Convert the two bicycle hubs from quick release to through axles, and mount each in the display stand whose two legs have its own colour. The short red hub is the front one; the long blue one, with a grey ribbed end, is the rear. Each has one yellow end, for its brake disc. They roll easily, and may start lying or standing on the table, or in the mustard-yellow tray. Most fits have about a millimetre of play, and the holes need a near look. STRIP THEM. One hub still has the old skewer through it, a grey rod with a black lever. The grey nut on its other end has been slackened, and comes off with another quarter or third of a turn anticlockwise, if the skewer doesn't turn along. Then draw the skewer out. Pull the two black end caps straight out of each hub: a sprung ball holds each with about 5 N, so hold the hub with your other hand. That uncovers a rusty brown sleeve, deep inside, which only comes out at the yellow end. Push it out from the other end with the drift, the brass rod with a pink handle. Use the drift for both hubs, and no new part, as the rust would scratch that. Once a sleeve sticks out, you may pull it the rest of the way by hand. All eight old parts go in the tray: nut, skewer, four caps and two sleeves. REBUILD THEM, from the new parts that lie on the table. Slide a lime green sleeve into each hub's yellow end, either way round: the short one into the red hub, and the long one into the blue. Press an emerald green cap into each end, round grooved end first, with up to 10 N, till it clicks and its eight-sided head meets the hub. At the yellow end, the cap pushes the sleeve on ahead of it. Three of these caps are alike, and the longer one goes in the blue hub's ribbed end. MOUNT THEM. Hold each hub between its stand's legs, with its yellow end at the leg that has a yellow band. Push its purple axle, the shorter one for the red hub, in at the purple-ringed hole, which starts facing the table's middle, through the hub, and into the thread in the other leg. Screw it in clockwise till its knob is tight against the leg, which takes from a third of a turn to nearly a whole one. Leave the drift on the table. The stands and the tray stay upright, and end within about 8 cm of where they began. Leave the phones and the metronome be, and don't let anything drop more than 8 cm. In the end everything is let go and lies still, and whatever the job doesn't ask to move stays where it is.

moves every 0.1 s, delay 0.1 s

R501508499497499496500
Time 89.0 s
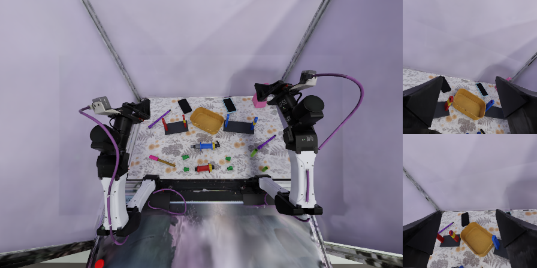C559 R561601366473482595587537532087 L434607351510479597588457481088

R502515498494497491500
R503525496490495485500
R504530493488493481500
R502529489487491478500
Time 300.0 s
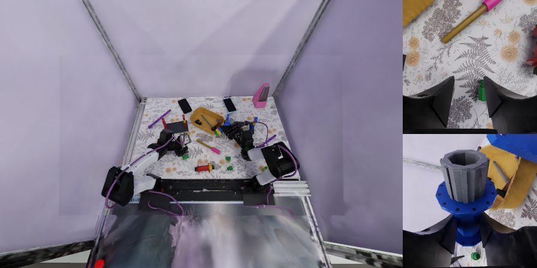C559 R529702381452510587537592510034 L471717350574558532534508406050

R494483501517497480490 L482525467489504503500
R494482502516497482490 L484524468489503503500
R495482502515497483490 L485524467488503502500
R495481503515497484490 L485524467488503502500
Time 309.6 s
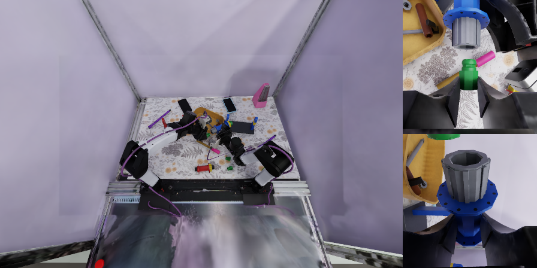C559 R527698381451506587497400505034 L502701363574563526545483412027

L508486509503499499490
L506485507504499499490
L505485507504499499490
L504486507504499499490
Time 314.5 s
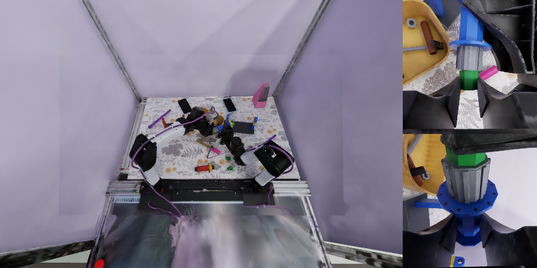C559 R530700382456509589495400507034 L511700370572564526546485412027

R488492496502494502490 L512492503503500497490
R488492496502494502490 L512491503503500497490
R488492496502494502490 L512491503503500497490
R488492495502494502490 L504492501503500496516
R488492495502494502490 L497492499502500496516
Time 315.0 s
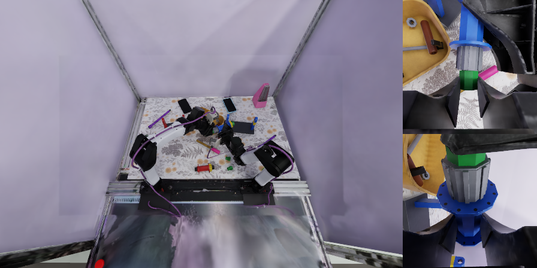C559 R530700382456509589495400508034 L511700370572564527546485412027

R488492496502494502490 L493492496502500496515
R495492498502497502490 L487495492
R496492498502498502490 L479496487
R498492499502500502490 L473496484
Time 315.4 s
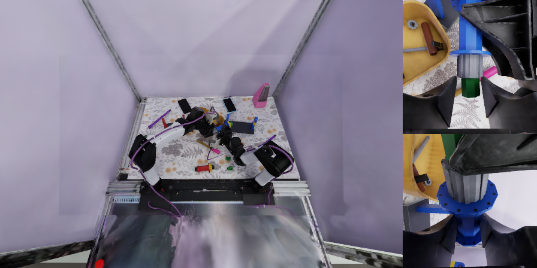C559 R527700381451509587495400507034 L511700370573562527545485412042

R503492501502502502490 L462496483
R508493504502504502490 L453496483
R510494504502504501490 L457498486
R508497503501504501490 L456499492500500500500
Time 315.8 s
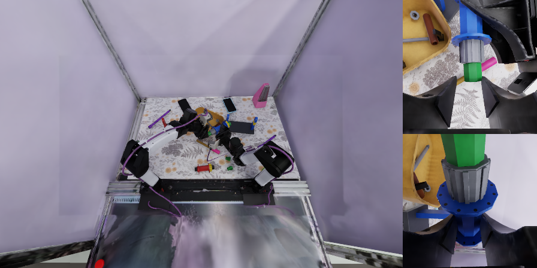C559 R525698380448507585496400506034 L502697366575560529546485412042

R507499503500503500490 L455501498499499500500
R507501503500503500490 L449505501
R505502502 L448505506497498501500
R503503501 L453503509498499501495
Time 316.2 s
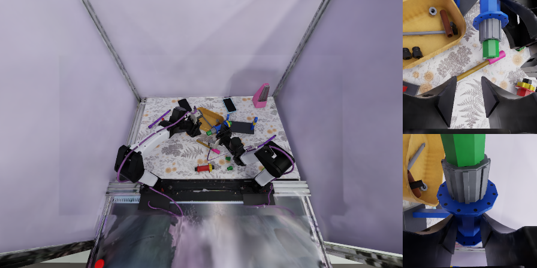C559 R526697380449506586497400505034 L490694370575557534549487414042

R501503500 L457501511498500500500
R500503500 L470501504
R507501503498503499490 L473498509499501499500
R515500507497506499490 L474497515499500498500
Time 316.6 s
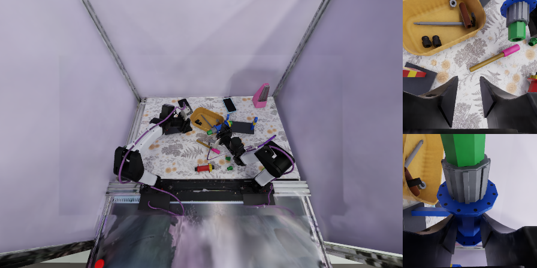C559 R527697381450505587497400504034 L477693376574556537552487416038

R523497510496509499490 L469498523499499498500
R519498509496508499490 L473500517
R521496509495509499490 L475500516499499499500
R524496509493510498490 L476500516499500498500
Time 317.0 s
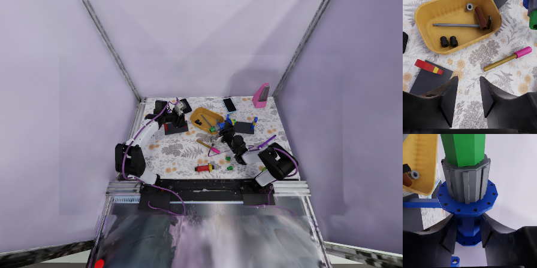C559 R532694383457505590498400505034 L469692385573554542555489417038

R530495511491512498490 L471498523499498497500
R525497509492510498490 L474501518499498498500
R525501508492510498490 L475503516499498498500
R525507508490510497490 L476502517499499498500
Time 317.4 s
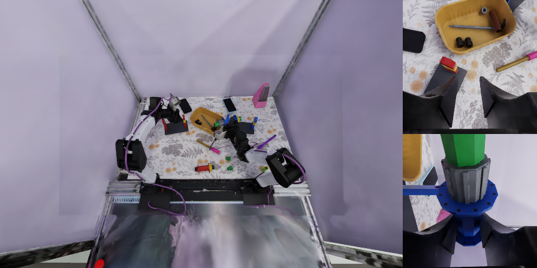C559 R540688386467506594500400506034 L461691393573551546558489419038

R531509509488512497490 L471499525501498497500
R525506507490510497490 L474500519500498497500
R525505508492511498490 L474504517500498497500
R525509509491511498490 L475503518501498497500
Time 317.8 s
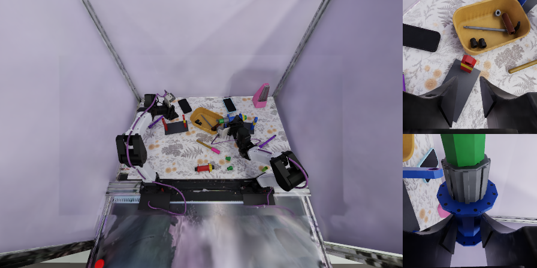C559 R549687389478512597500401512034 L454691401572549549561490421038

R531512511490513498490 L470501526503497497500
R525512509491511498490 L473501521502497498500
R525516511491511498490 L472503520503497498500
R525521513491510498490 L473503520504498497500
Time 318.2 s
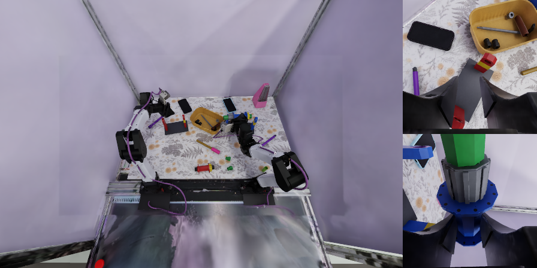C559 R557686392490515598501401515034 L446692408570547553564490424038

R530525518490512498490 L467504525505497497500
R524525514491510498490 L472505520504497498500
R518524513491508498490 L471508518504497498500
R513523513492506499490 L472509517505497498500
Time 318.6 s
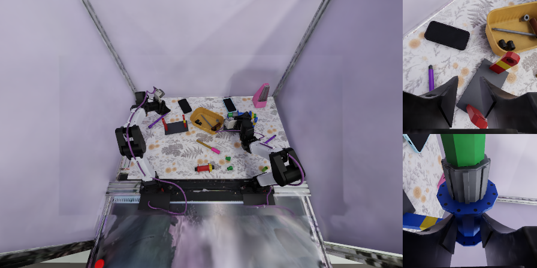C559 R565689397501519598503402519034 L437695416568544559568492427038

R514522517493506499490 L466511521506496498500
R512520513493505499490 L470510516505496498500
R509519511494504499490 L470515514505496498500
R505515510496502499490 L472518512506496498500
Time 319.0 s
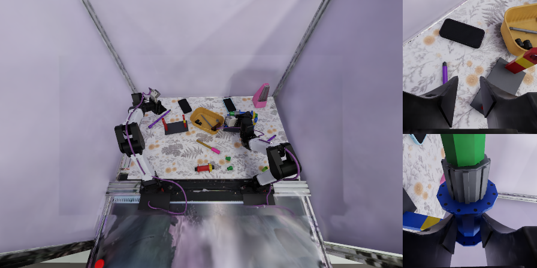C559 R569693401506523597504403523034 L428699421566540564571495430038

R503514513496501499490 L469525512506495498500
R503513510496501499490 L475526506503496497500
R501510507497501499490 L478537500500496497500
R499507504 L484540496500497497500
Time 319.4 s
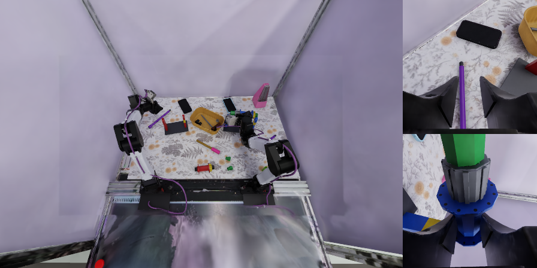C559 R570695403508524597504403524034 L420702427562535570574501433038

R498507503 L486543495500497497500
R498508503 L486542495499497497500
R499508503 L489530495499497497500
R499507502 L492524494499498498500
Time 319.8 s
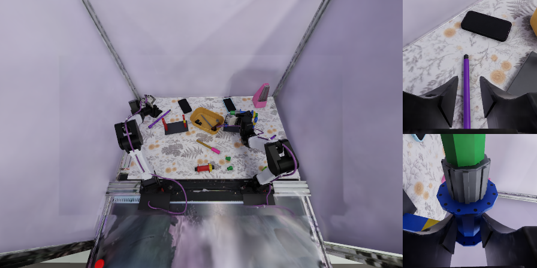C559 R570695404508525597504403524034 L417712428561533572576502435038

R499504501 L495521492
L495524492497499498500
L496529490495499497500
L496529489495499497500
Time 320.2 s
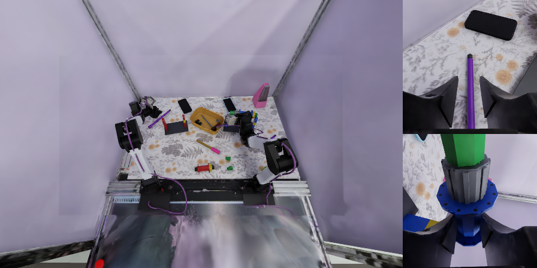C559 R570696404508525596503403525034 L416715429560530574577505436038

R500503499 L496528488495499497500
R500503499 L496525488495499497500
R500503499 L496524489495499497500
R500503499 L496522488495499497500
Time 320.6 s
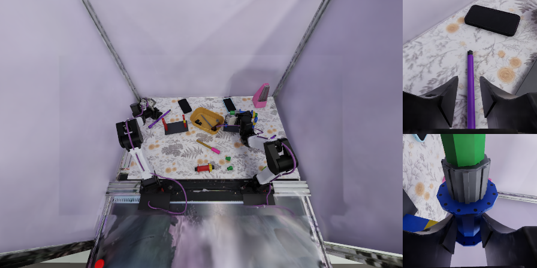C559 R570696404508525596503403525034 L416718429560530574577505436038

R500503499 L497520488494499497500
R500503499 L497518487494499497500
R500502499 L497517488494499497500
L497516488494499497500
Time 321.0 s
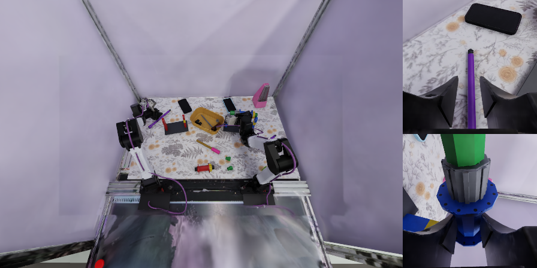C559 R570696404508526596503403526034 L415720429560530574577506436038

L497517487494499497500
L497515489494499497500
L499510492496499497500
L501505496
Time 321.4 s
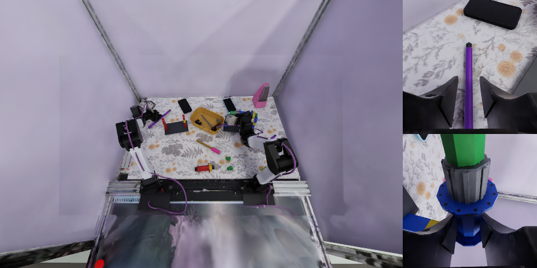C559 R570697404508526596503403526034 L414723427559531574578502437038

L502502498
hold
L501498501
L500498501
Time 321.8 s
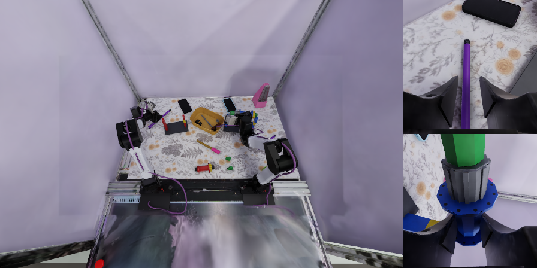C559 R570697404508526596503403526034 L415724426560532574578499437038

L500498501
L500498501
L500498501
L500498501
hold
L500498501
L500498501
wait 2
L500506504
L500513506
L500514506
L501515507
L502510508501501501500
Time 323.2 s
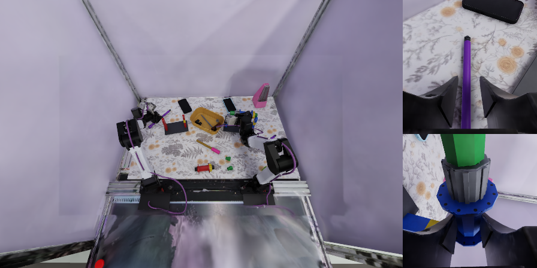C559 R570697404508526596503403526034 L414728426560532573578499437038

L502506509
L502504510
L502501510503500502500
L502499511503500502500
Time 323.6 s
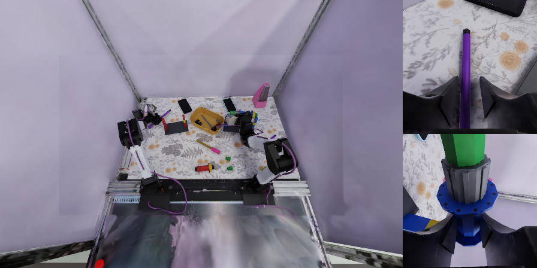C559 R570697404508526596503403526034 L415732426560533573578497437038

L503500512503500502500
L503502512503500502500
L502502511
L501499510
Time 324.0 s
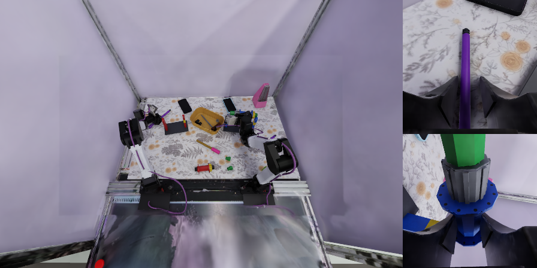C559 R570697404508526596503403526034 L415734427560532573577499436038

L500498509
L500498508
L500498508
L500498507
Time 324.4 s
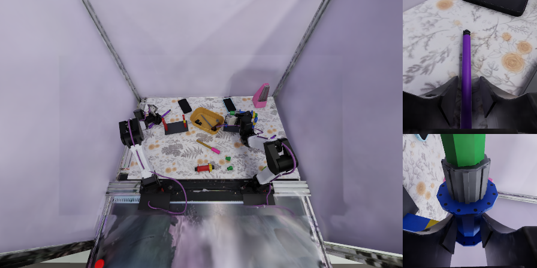C559 R570697404508526596503403526034 L416734428561532573577500436038

L499499504
L498500502
L498501500
hold
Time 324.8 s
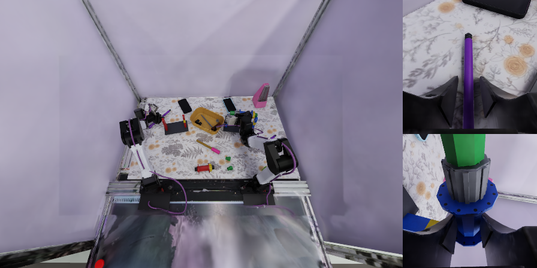C559 R570697404508526596503403526034 L416733429560532574577501437038

hold
L499500500499500499463
L500500500499500499463
L500500499499500499477
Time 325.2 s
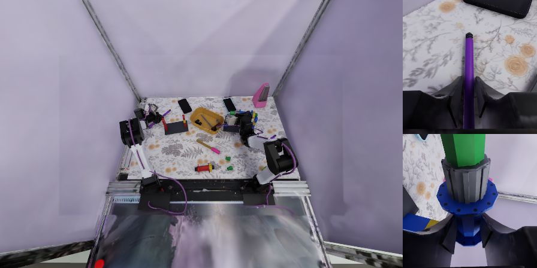C559 R570697404508526596503403526034 L416733429560532574578501437020

L500501499499500500486
L500500499499500500486
L500500499499500500486
hold
hold
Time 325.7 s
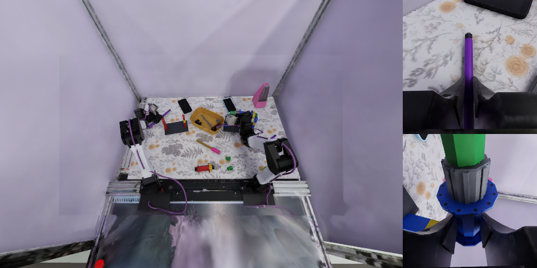C559 R570697404508526596503403526034 L416733429560532574578501437015

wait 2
L500491499
L501482499
L512467502504503501490
L523451506508505503490
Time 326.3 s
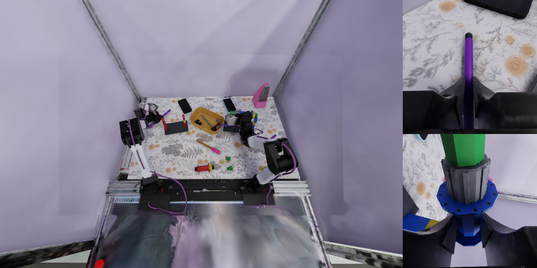C559 R570697404508526596503403526034 L416733429560533573578499437015

L539437512514509505490
L551426518520513507490
L538436517519510507490
L539439516521511507490
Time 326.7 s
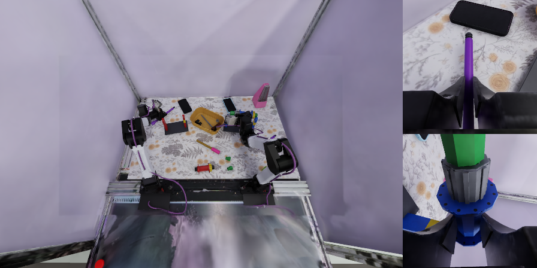C559 R570697404509526596503404526034 L427724431565531569572504431015

L542443514521511507490
L544444513521512507490
L547442513522512506490
L548443510521513506490
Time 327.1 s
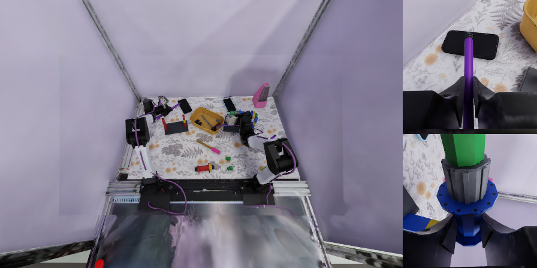C559 R570697404509526596503404526034 L439716435571526565564515424015

L532451507518509504490
L530451506518509504490
L532454503517510503490
L541452502517512504490
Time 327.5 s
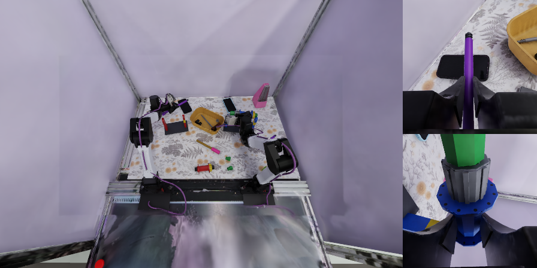C559 R570697404509526596503404526034 L451710437576523560555524420015

L535456501515510503490
L540460497514512502490
L540465494513513502490
L544464494513514502490
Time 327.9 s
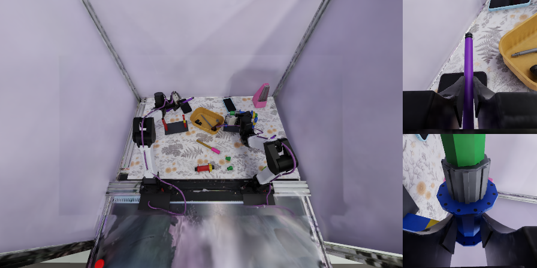C559 R570697404509526596503404526034 L462704438581521555547532418015

L535467495512512502490
L539474492510513501490
L540482488507514501490
L544484487506515502490
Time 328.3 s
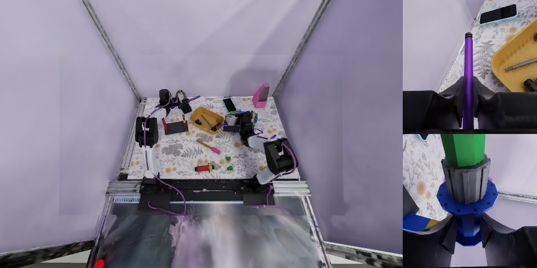C559 R570697404509526596503404526034 L473698436586519547538538416015

L536487489506513501490
L538495485503514501490
L537505482500515502490
L542507479499516502490
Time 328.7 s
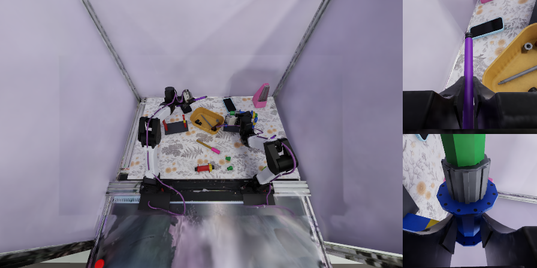C559 R570697404509526596503404526034 L484694433591519538528541413015

L533504483500513502490
L534506476498515501490
L533508473497516502490
L535510469495517502490
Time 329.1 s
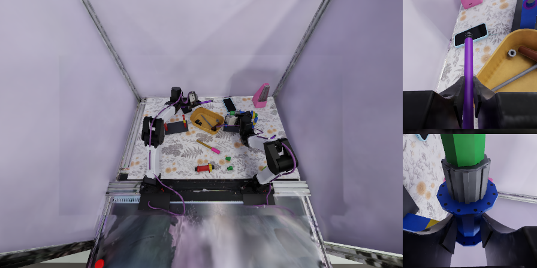C559 R570697404509526596503404526034 L495696428594522526516539409015

L526509475496514501490
L526512469494515501490
L523513467492515501490
L523513465492515502490
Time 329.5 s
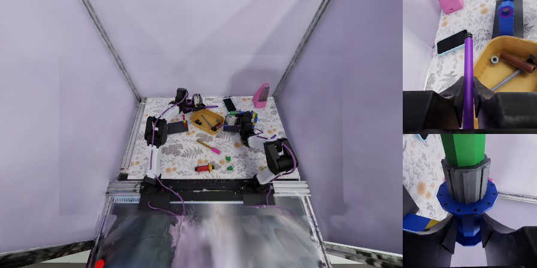C559 R570697404509526596503404526034 L502700421595527514504533406015

L523513466492514501490
L522511467492513501490
L519509471493512500490
L512504481496509499490
